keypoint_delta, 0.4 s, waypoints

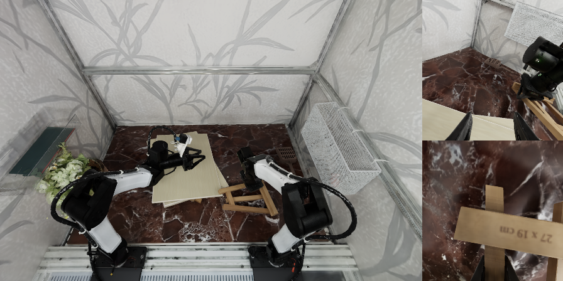R 181 815 407, 11 98 16, 39 10 -92, 18. L -50 674 482, 92 16 36, 39 -32 -86, 47. Camera 880, 0 77 64, 100 0 0

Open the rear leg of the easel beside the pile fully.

R520450506454499491436501514 L508501501499495491509491486
